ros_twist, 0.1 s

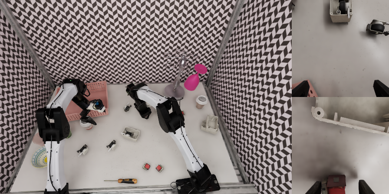R 433 -108 21, 4 -17 -99, -93 -37 2, 53. L 398 157 99, -29 -53 -79, -88 48 -1, 88. Camera -147 -36 874, 64 -9 -76, -14 -99 0

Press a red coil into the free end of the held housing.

right_twist: {linear: {x: 0.000, y: 0.000, z: 0.000}, angular: {x: -0.01, y: 0.03, z: -0.02}}
right_gripper: {position: 0.052}
left_twist: {linear: {x: 0.000, y: 0.000, z: 0.000}, angular: {x: 0.00, y: 0.00, z: 0.00}}
left_gripper: {position: 0.088}
